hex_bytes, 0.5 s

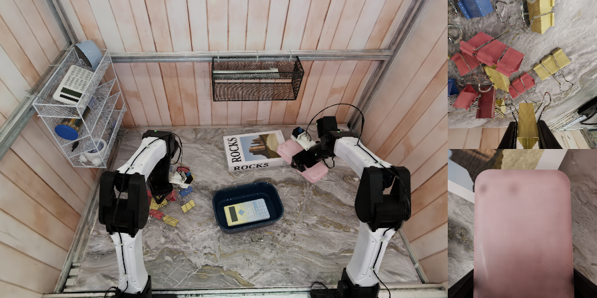R 304 796 602, -26 89 37, 82 0 58, 87. L -236 791 430, -21 93 -29, 43 -18 -88, 20. Camera 886, 0 77 64, 100 1 0

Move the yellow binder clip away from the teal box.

7F05067CD9A08085222537FD7FD7F3800800800EBD
